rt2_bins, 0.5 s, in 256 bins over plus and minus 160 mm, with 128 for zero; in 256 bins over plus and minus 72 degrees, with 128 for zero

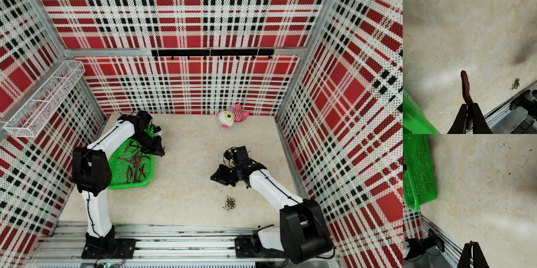R 256 -123 114, 21 68 -70, -5 -71 -70, 2. L 384 124 125, -6 -50 -86, -6 -86 51, 6. Camera -127 -70 878, 64 0 -77, 0 -100 0

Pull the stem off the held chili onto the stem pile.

0 103 82 94 116 133 141 255 143 208 97 153 123 134 246
